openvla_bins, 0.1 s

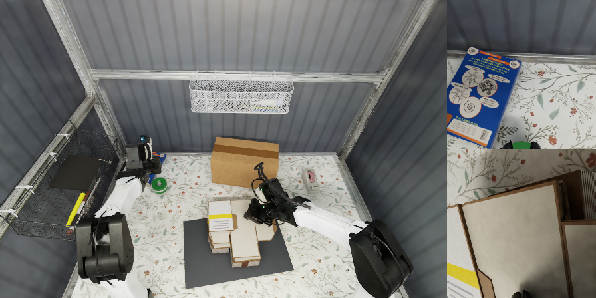R 92 256 867, -56 34 75, 78 53 34, 0. L -294 50 926, -6 -18 98, 100 -4 5, 11. Camera 902, 0 -69 -72

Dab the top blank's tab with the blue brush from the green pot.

128 128 128 128 128 128 0 128 132 132 125 128 128 0
